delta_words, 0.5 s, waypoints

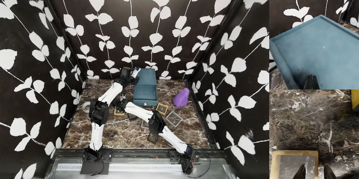R -89 854 487, 1 83 56, 100 0 -3, 30. L 35 671 664, 60 47 65, 74 -1 -67, 0. Camera 907, 1 78 62, 100 -1 0

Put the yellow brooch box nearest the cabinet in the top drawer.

R right 4 down 54 near 7 tipnear 3 tipright 2 L left 4 down 26 near 4 tipnear 4 ccw 1 tipleft 2
